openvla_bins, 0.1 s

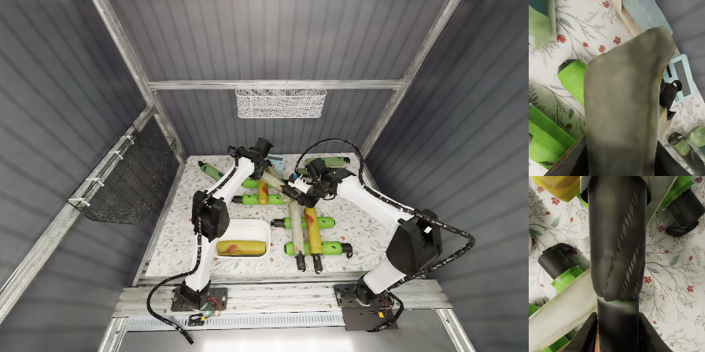R 171 108 761, -29 42 86, 62 -60 50, 34. L -39 -23 852, -4 15 99, 57 -81 14, 43. Camera 795, -1 -63 -77

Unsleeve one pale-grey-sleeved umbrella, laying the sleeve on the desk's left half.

137 133 124 128 128 128 0 125 126 130 128 129 129 0
